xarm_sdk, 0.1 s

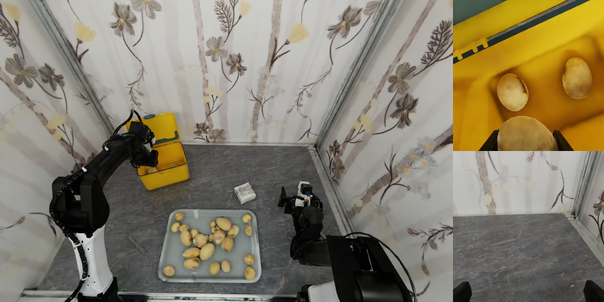R 366 -327 131, 98 -10 -15, -10 -100 1, 95. L 510 294 122, 39 1 -92, -5 -100 -3, 45. Camera -44 -50 803, 68 0 -73, 1 -100 1
right.set_servo_cartesian([366.3, -326.9, 130.9, 175.5, -81.3, -1.1])
right.set_gripper_position(850)
left.set_servo_cartesian([509.7, 294.0, 122.2, -178.1, -23.1, -3.9])
left.set_gripper_position(404)

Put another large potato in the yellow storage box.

right.set_servo_cartesian([366.3, -326.9, 131.1, 175.5, -81.4, -1.1])
left.set_servo_cartesian([520.1, 293.1, 123.1, -179.0, -26.2, -3.5])
left.set_gripper_position(358)
